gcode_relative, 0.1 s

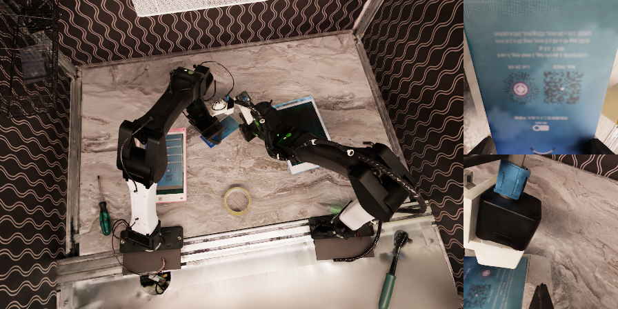R 366 -12 109, 67 45 -59, 57 -82 1, 0. L 317 93 80, -33 -25 -91, -75 -52 41, 75. Camera -25 36 918, 31 -1 -95, -7 -100 -2

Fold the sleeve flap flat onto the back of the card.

T2 G91 G1 X0.0 Y0.0 Z0.0 A0.0 B0.0 C0.0 S61.8
